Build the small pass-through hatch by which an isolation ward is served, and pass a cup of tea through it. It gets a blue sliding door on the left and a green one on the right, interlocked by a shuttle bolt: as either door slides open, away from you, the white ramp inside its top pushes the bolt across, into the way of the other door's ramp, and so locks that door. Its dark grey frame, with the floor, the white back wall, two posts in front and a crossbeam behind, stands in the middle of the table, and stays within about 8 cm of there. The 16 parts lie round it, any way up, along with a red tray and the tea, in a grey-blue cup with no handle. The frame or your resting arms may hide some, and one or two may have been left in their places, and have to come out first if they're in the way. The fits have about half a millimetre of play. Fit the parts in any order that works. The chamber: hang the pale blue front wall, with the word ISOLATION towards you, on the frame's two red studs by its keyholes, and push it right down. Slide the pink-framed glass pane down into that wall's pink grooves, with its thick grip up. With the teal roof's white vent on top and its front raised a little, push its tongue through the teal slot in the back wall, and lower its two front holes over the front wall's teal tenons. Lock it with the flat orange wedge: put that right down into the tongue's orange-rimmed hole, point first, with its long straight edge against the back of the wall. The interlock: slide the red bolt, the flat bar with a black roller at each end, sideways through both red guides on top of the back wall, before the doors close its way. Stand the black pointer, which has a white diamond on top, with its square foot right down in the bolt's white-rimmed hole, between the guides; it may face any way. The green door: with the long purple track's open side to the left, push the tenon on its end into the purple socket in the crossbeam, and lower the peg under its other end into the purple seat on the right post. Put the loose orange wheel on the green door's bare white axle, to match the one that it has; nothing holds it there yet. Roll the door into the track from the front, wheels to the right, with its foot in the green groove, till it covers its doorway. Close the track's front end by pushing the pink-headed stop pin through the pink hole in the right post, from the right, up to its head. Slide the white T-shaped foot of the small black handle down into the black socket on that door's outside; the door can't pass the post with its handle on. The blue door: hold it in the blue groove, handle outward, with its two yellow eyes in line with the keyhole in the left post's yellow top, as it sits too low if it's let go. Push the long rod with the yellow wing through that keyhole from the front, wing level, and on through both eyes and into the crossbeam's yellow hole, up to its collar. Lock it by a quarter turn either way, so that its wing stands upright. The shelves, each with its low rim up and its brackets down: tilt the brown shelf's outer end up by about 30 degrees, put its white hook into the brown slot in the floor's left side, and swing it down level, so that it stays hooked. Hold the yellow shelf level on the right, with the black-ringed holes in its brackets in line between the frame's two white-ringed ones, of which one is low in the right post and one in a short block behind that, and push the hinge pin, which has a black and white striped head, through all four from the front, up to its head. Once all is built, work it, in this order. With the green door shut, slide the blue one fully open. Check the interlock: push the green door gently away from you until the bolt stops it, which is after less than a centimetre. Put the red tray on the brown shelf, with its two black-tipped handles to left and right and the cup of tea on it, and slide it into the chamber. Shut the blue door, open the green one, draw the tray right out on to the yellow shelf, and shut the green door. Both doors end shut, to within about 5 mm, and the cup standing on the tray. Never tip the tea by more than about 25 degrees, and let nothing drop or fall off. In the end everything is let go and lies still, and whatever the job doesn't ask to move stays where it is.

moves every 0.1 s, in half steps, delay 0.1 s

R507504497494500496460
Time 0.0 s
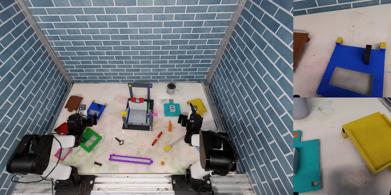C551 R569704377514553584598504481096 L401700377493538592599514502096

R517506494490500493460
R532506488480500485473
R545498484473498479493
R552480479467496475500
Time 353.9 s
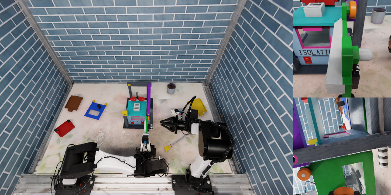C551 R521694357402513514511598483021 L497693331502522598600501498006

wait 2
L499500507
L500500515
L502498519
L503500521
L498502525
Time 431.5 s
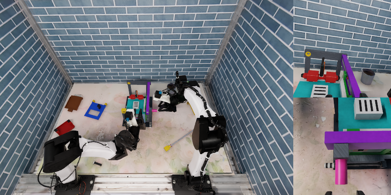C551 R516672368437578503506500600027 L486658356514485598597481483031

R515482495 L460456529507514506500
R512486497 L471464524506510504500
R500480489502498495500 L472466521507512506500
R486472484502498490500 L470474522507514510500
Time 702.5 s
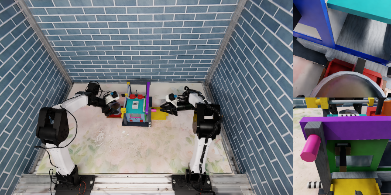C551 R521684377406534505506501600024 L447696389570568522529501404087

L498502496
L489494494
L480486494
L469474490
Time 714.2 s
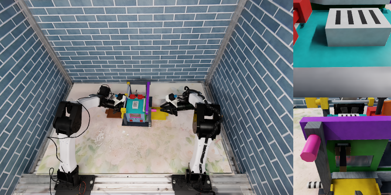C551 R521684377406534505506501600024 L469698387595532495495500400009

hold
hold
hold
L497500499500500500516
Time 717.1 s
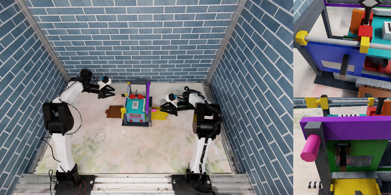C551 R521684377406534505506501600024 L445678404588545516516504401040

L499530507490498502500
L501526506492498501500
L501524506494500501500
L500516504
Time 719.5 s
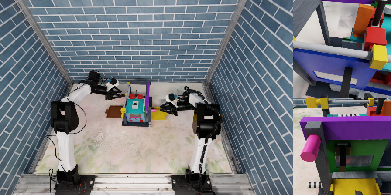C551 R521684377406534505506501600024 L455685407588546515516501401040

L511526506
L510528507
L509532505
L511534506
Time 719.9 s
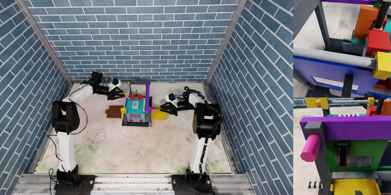C551 R521684377406534505506501600024 L457685407588545516516503401040

L508534503
L503532503494498501500
L499532503494498501500
L496532502494498501500
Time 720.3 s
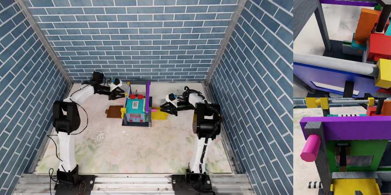C551 R521684377406534505506501600024 L459685407588545516516503401040

L496530502495498502500
L496528502
L496526502
L498520501
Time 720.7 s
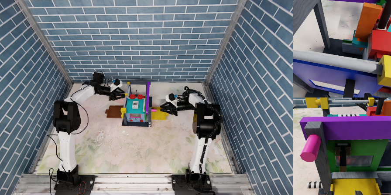C551 R521684377406534505506501600024 L459688407588546515516501401040

L498510501
hold
hold
hold
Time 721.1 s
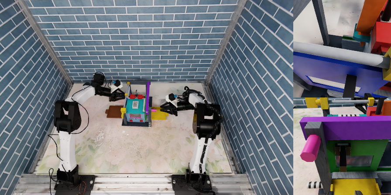C551 R521684377406534505506501600024 L459689408587547515517500401040

hold
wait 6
L500496500500500500476
L500496500500500500476
L500496500500500500487
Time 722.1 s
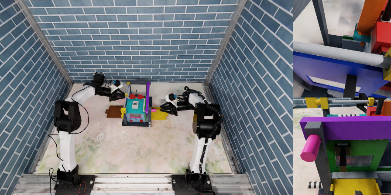C551 R521684377406534505506501600024 L459689408587547515517500401017

hold
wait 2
L499498483
L497498469
L496496453
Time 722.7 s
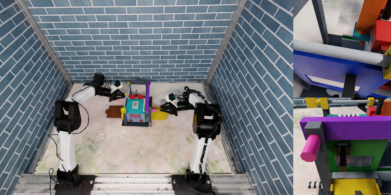C551 R521684377406534505506501600024 L458692406587547514517498401017

L498478446
L500466447510500498500
L503462448512500497500
L504466450512500497500
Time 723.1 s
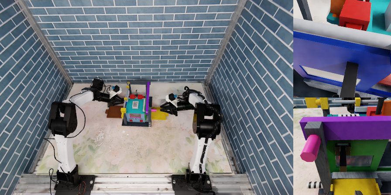C551 R521684377406534505506501600024 L457693396587548513518495402017

L506470451512502497500
L507472466512502497500
L507474471510502498500
L506476473510502498500
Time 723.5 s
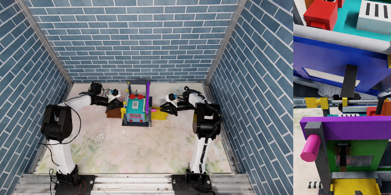C551 R521684377406534505506501600024 L457692389587548514518497402017

L506478469507502497500
L506478473507502497500
L505478478507502497500
L506478480507502497500
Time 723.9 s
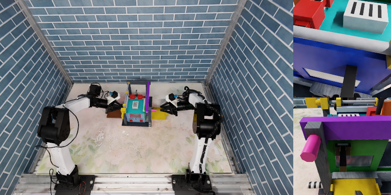C551 R521684377406534505506501600024 L456692385587547515518498402017

L506478480507502497500
L505478478505502498500
L507478477505502498500
L506480480505502498500
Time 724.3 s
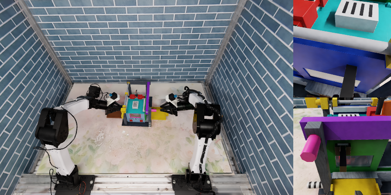C551 R521684377406534505506501600024 L456692383587547515518498402017

L507480486505502498500
L507480492505502498500
L506482495505502498500
L506480495505502498500
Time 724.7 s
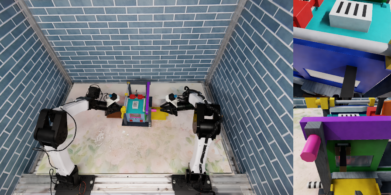C551 R521684377406534505506501600024 L456691381587547515518498402017

L506480495506502499500
L506482495506502499500
L505486496
L502494499
hold
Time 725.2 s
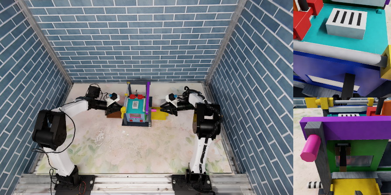C551 R521684377406534505506501600024 L457689381587547515517500401017

hold
hold
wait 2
L500502500499500498524
L500502500499500498524
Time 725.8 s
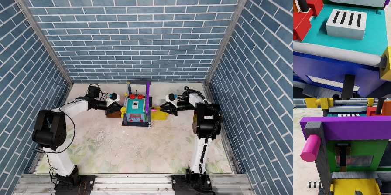C551 R521684377406534505506501600024 L457689381587547515517501401034

L500502500499500498513
hold
hold
hold
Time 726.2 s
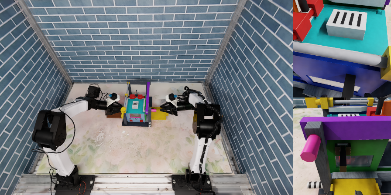C551 R521684377406534505506501600024 L457689381587546516517501401040

R486504502 L486496498
R470508502 L471488498498498501500
R453512504 L452476491
R443506506 L434464490
R453498512506502499500 L431450489
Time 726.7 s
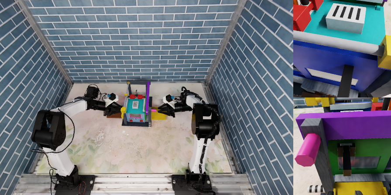C551 R514688376406534503504505600024 L452690380587548515519497402040

R469494518507504501500 L440444490506504499500
R480494520507504501500 L454448486505506498500
R488496517506504499500 L464458483504506498500
R486494513506502499500 L471464485
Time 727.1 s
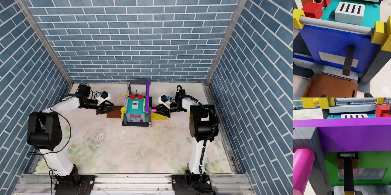C551 R510689377406533504505504600024 L443684379587547515519498402040

R484494507 L475464487
R483496506 L478464490505502498500
R485496505 L479466492
R490494507505502498500 L484468494
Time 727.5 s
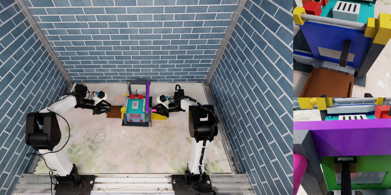C551 R508689377406533503505504600024 L440683378587547515518498402040

R490494507505502498500 L489472496
R485494507505502498500 L495474498
R485496505505502498500 L496474502
R488494503508502499500 L496474502
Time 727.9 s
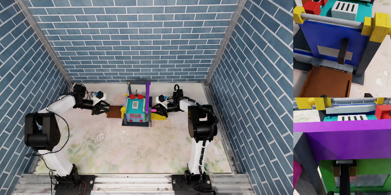C551 R506690378406533503505505600024 L440682377587547515518497402040

R494492507508502499500 L496476502
R499490507508502499500 L496484500
R499490507508502499500 L497494499
R499490507508502499500
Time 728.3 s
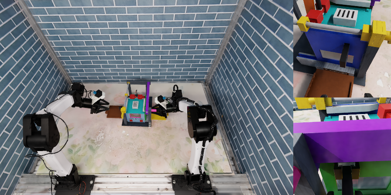C551 R505690377406533503505505600024 L439679378587546516518500402040

R499490507508502499500 L500504500
R500492504505502498500 L501504502
R499494503 L501504502
R500500500
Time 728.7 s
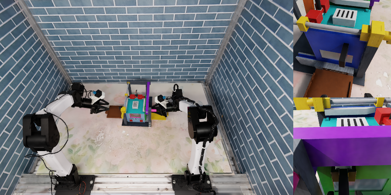C551 R505689378406534505506502600024 L439679378587546516518500402040

L501504502
hold
hold
hold
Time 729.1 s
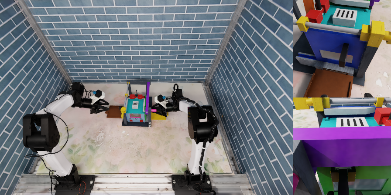C551 R505689378406534505506502600024 L439679378587546516518500402040

hold
R499500498500500500488
R499500498500500500488
R499500498500500500493
hold
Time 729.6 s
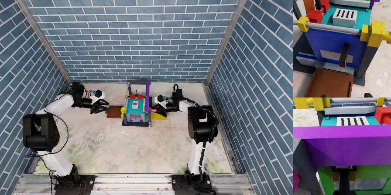C551 R505689378406534505506502600012 L439679378587546516518500402040

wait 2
R502498514
R504498529
R505498544
R506504557
R505520555
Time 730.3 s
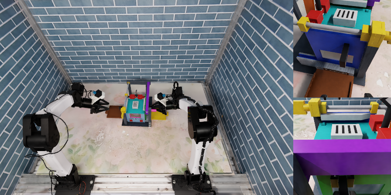C551 R505685384406534506506498600012 L439679378587546516518500402040

R508526551494500501500
R510524551494500501500
R511522552
R511520554
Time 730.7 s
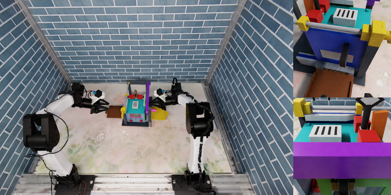C551 R505686391406534506506498600012 L439679378587546516518500402040

R510522551494500501500
R509524535492500501500
R510524531492500501500
R511524528492500501500
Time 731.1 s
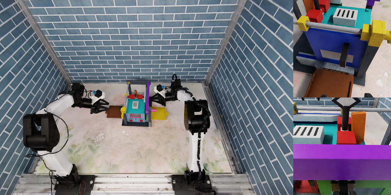C551 R505685397406534506506499600012 L439679378587546516518500402040

R510524533494500501500
R512526526495500502500
R510526522494500501500
R510526522494500501500
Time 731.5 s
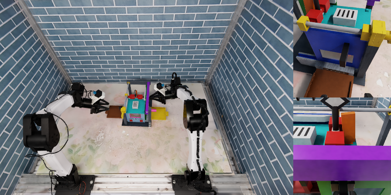C551 R505685401406534506505499600012 L439679378587546516518500402040

R510524522495500502500
R510526522495502502500
R510528522495502502500
R510528522495500502500
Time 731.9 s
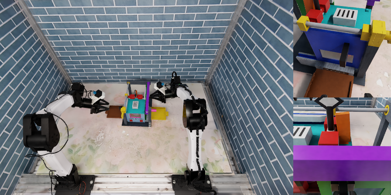C551 R505685402406534506505498600012 L439679378587546516518500402040

R510528517495500502500
R510526513492500501500
R510526507492500501500
R510526507495500502500
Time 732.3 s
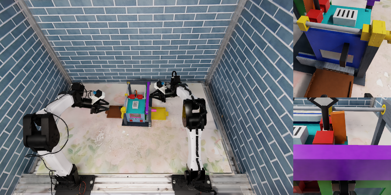C551 R505685404406535506506499600012 L439679378587546516518500402040

R510528507495500502500
R507524506495500502500
R503514503
hold
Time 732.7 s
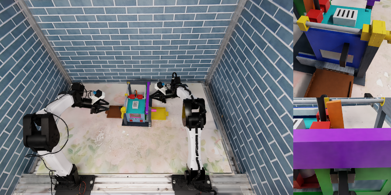C551 R506689404406534505506502600012 L439679378587546516518500402040

R501494502
R501494502
R500494500
hold
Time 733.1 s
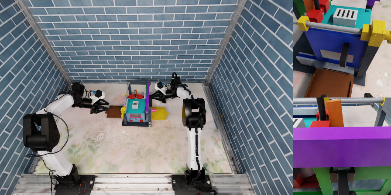C551 R506689405406534505506501600012 L439679378587546516518500402040

hold
hold
hold
R500500500500500500512
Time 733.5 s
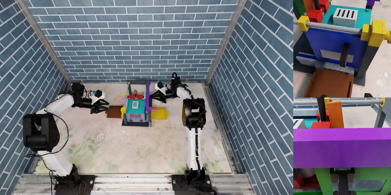C551 R506688405406534505505501600012 L439679378587546516518500402040

R500500500500500500512
R500500500500500500507
hold
hold
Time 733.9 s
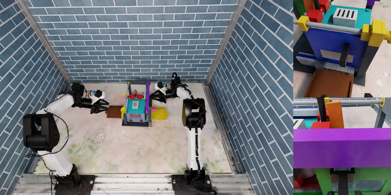C551 R506688405406534505505501600023 L439679378587546516518500402040

hold
R512496503
R527492506
R541488503
R552494494
R554500473
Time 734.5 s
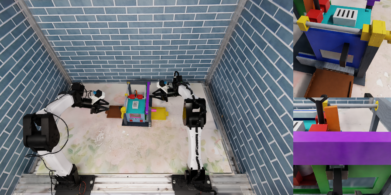C551 R510686406406533505505500600024 L439679378587546516518500402040

R559504456
R542514428496500500505
R518518404495498502505
R499500419
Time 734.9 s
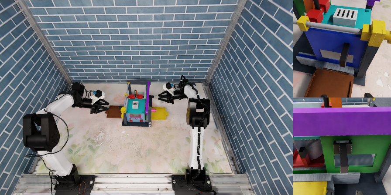C551 R520692398406533505508506599028 L439679378587546516518500402040

R481480438511496504500
R472476453515496504500
R470484454511496504500
R465488466508496503500
